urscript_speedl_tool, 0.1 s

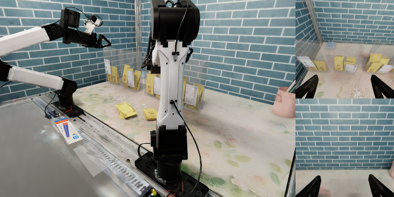R 156 102 805, 69 -10 72, 72 -1 -69, 82. L -226 86 933, 66 27 70, 74 -4 -67, 92. Camera 377, 0 39 92, 100 0 0

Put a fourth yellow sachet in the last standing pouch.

speedl(in_tool([0.074, 0.008, -0.033, -0.03, 0.00, 0.00]), a=5) # right
rq_move(30) # right
speedl(in_tool([0.000, 0.000, 0.000, 0.00, 0.00, 0.00]), a=5) # left
rq_move(0) # left
